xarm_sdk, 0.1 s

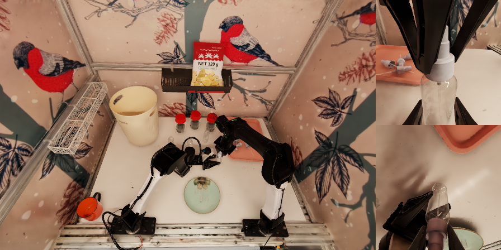R 340 -122 120, 0 8 -100, -67 -74 -7, 26. L 337 -113 50, 7 -100 -5, -100 -7 1, 35. Camera -153 78 916, 66 -1 -75, 1 -100 3
right.set_servo_cartesian([339.5, -121.8, 120.1, -176.2, 3.1, -42.3])
right.set_gripper_position(232)
left.set_servo_cartesian([337.4, -113.0, 49.6, 173.3, -87.3, -79.1])
left.set_gripper_position(321)

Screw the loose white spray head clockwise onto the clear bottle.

right.set_servo_cartesian([337.0, -121.2, 114.8, -179.1, 5.6, -77.4])
right.set_gripper_position(128)
left.set_servo_cartesian([336.5, -113.0, 45.9, 179.7, -86.8, -86.0])
left.set_gripper_position(123)
